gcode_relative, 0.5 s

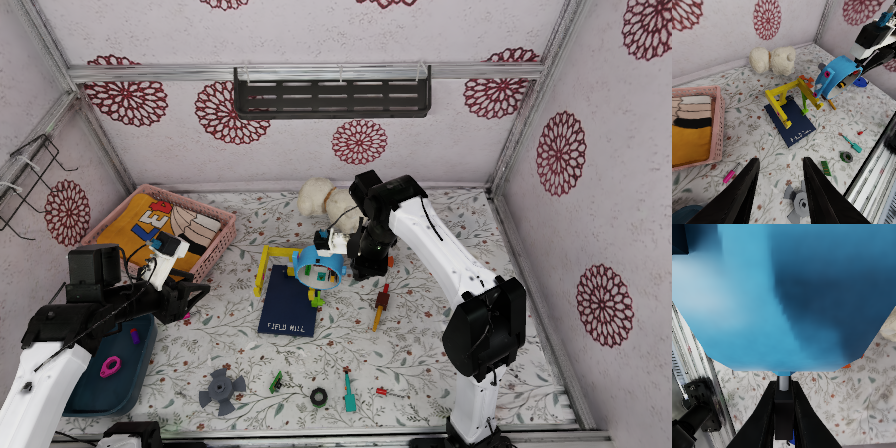R 314 -112 208, 0 24 -97, 99 -15 -4, 14. L 260 212 259, 59 -56 -57, -62 -78 12, 45. Camera -136 -55 900, 65 -1 -76, -2 -100 0

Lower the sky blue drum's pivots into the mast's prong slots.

T1 G91 G1 X-1.0 Y50.7 Z1.0 A-0.5 B-2.2 C2.6 S0.0
T2 G91 G1 X0.0 Y0.0 Z0.0 A0.0 B0.0 C0.0 S44.8
